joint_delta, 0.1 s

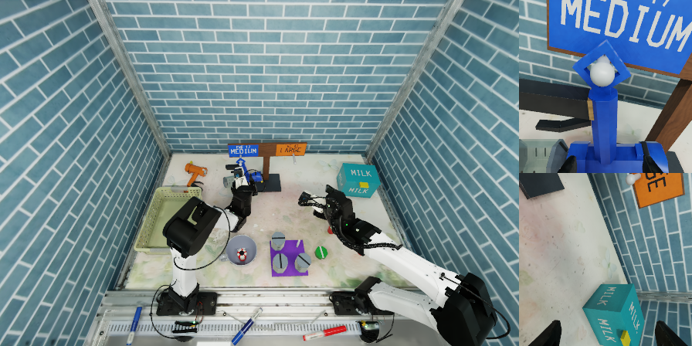R joints 33 62 38 -5 30 -54, 329 -189 210, 91 0 -42, 39 -35 85, 72. L joints -33 111 48 55 -33 -17, 463 117 149, 99 1 -12, 4 -98 22, 48. Camera -128 61 883, 64 -1 -77, 0 -100 1

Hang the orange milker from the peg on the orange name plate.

R500500500500500500501 L515381489237531541499
